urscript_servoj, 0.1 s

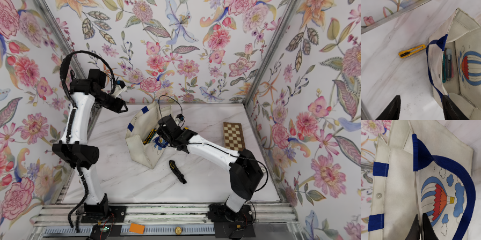R joints 47 96 77 -18 14 74, 352 32 208, 70 41 -58, -22 -65 -73, 6. L joints -3 117 142 -90 15 22, 429 240 296, 40 -29 -87, -49 -87 7, 57. Camera -138 -58 873, 64 -1 -77, -1 -100 0
servoj([0.8270, 1.6744, 1.3433, -0.3168, 0.2482, 1.2956]) # right
rq_move(239) # right
servoj([-0.0519, 2.0376, 2.4761, -1.5781, 0.2636, 0.3823]) # left
rq_move(103) # left

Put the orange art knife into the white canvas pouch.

rq_move(255) # right
servoj([0.0728, 2.2333, 2.5189, -1.4671, 0.4468, 0.7649]) # left
rq_move(84) # left
